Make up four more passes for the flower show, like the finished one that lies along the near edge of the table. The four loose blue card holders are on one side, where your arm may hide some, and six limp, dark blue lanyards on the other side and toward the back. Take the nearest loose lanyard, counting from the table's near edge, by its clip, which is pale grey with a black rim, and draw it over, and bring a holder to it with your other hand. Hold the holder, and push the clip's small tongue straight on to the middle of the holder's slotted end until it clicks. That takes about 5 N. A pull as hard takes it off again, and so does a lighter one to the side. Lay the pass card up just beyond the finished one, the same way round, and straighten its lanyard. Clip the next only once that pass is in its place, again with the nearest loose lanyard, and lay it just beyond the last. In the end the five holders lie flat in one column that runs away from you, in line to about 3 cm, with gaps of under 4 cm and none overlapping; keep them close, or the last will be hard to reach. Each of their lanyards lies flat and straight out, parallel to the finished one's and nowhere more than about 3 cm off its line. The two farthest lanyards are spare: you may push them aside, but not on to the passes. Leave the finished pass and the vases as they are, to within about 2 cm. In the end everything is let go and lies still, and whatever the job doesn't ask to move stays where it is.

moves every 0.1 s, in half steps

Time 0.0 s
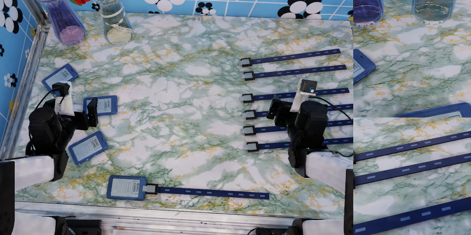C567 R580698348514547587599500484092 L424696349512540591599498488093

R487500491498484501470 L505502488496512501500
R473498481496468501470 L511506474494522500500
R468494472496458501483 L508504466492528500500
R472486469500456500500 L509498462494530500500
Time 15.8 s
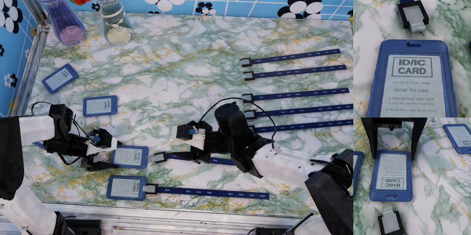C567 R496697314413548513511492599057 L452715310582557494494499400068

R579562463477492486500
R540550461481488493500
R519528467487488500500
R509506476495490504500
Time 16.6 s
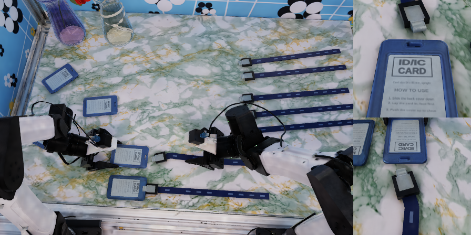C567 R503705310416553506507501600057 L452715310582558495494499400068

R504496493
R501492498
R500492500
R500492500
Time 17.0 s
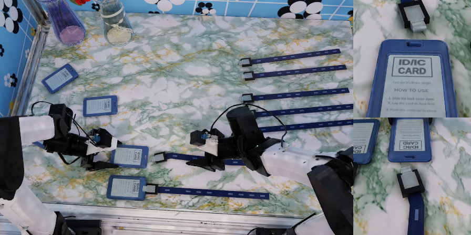C567 R503704309415553504506502600057 L452715310582558495494499400068

R501494502
hold
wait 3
R487502500500494500500
R474504497500488500500
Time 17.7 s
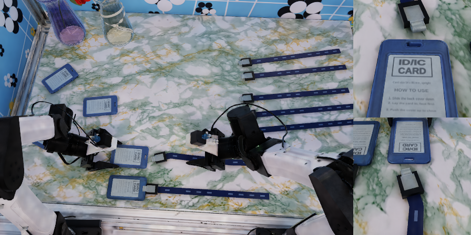C567 R503704309415552504506501600057 L452715310582558494494499400068

R461506497500482500500
R454506501500480500500
R453510498498478499500
R455510495498478499500
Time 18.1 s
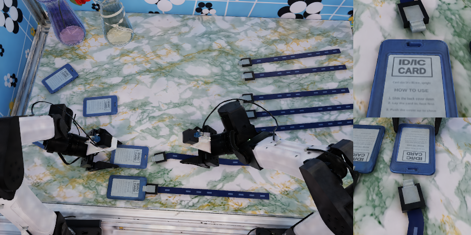C567 R498704310415552498498500600057 L452715310582558494494499400068

R455512495498478499500
R453512491498478499500
R453514491498478499500
R454512493498478499500
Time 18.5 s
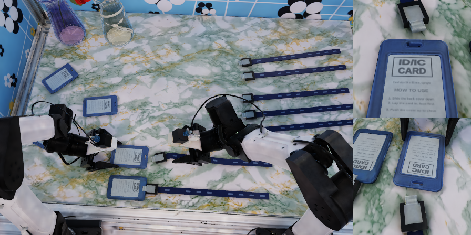C567 R491704310415552490488500599057 L452715310582558494494499400068

R455516495498480499500
R455520497498482501500
R463532495498486499500
R471540494496488499500
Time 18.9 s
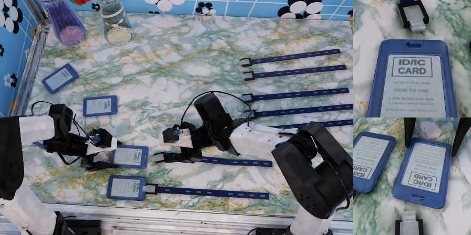C567 R486706310416552484481500598057 L452715310582558494494499400068

R479542494496492499500
R484538496498494501500
R485530498
R485522498
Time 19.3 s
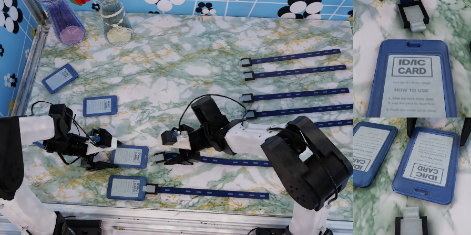C567 R486711310417553482480502598057 L452715310582558494494499400068

R486522496
R488526495
R488528493
R489530491
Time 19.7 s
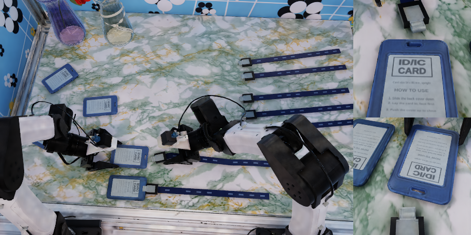C567 R485712311417552482479500598057 L452715310582558494494499400068

R491530490
R491524490
R493522490
R493520490
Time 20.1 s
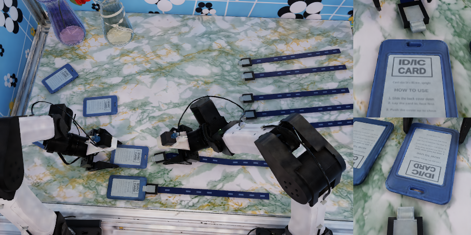C567 R485713311416552483479499598057 L452715310582558494494499400068

R495520489
R494520487
R495518489
R496508493
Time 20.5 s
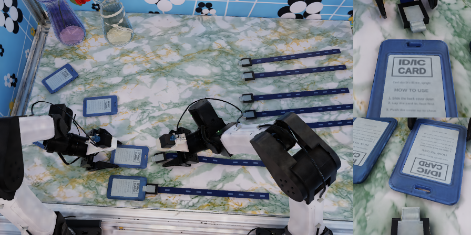C567 R484715310417552481478501598057 L452715310582558494494499400068

hold
hold
hold
R502502499498500499460
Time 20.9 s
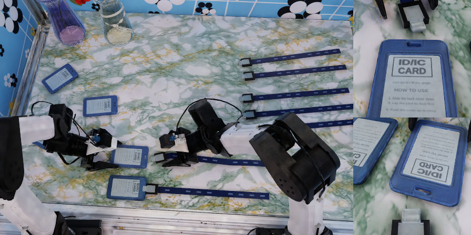C567 R484715309417552481477500597049 L452715310582558494494499400068

R502502499499500498460
R502502499499500498474
R502502501499502498486
R502502501499502498486
